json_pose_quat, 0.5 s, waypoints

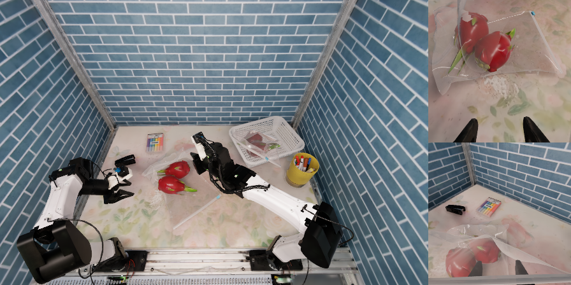R 329 4 282, 75 55 -37, 60 -80 1, 35. L 231 280 164, 28 -64 -72, -90 -43 2, 51. Camera -126 -62 889, 64 0 -77, -1 -100 0
{"right": {"position": [0.329, 0.004, 0.282], "rotation": [0.172, -0.786, -0.264, -0.532], "gripper": 0.035}, "left": {"position": [0.231, 0.280, 0.164], "rotation": [0.210, 0.785, -0.493, 0.312], "gripper": 0.051}}

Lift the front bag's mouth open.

{"right": {"position": [0.388, 0.043, 0.295], "rotation": [0.184, -0.780, -0.274, -0.532], "gripper": 0.034}, "left": {"rotation": [0.210, 0.785, -0.493, 0.311], "gripper": 0.050}}
